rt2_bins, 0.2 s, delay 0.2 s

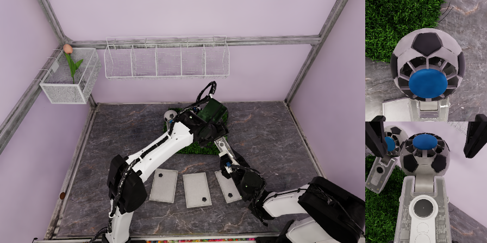R 317 -118 151, 96 27 -3, 25 -82 51, 46. L 360 -66 216, 45 -38 -81, 22 -83 51, 73. Camera -120 67 878, 64 -1 -77, -2 -100 -1

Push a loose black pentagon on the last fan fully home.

0 128 128 128 128 128 128 251 126 127 127 128 129 127 54
